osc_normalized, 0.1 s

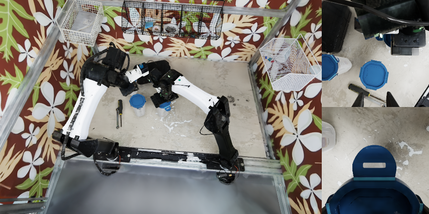R 279 50 138, 11 8 -99, 55 -84 -1, 90. L 251 181 311, 37 -38 -85, -83 -55 -11, 26. Camera -178 43 944, 47 2 -88, 7 -100 2

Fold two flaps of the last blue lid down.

[0.000, 0.000, 0.000, 0.000, 0.000, 0.000, -0.79, 0.000, 0.000, 0.000, 0.000, 0.000, 0.000, 0.45]
